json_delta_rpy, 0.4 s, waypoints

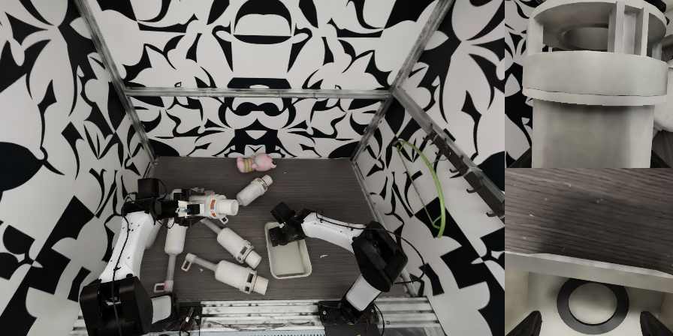R 268 -107 27, 20 5 -98, 22 -98 -1, 80. L 308 210 227, 37 -80 -47, -81 -4 -58, 72. Camera -91 66 900, 65 -5 -76, -3 -100 4

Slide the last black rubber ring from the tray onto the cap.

{"right": {"position": {"x": 1.2, "y": -0.3, "z": -12.1}, "rotation": {"roll": -0.7, "pitch": 0.8, "yaw": -1.1}, "grip": 0.92}, "left": {"rotation": {"roll": 0.0, "pitch": 0.1, "yaw": -0.1}, "grip": 0.66}}
